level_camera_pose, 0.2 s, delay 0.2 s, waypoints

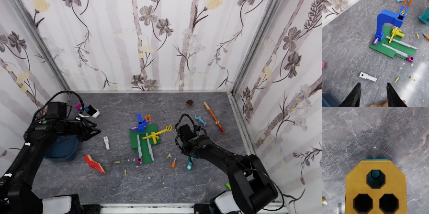R 160 841 404, 17 91 38, 95 -5 -31, 18. L -303 688 439, 55 71 45, 64 -1 -77, 36. Camera 903, 0 77 64, 100 0 0
R540710351517591538595495469018 L424672360555571545564499423036

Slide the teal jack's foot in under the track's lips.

R530702354501588547600501495000 L424672360555571545564499423037
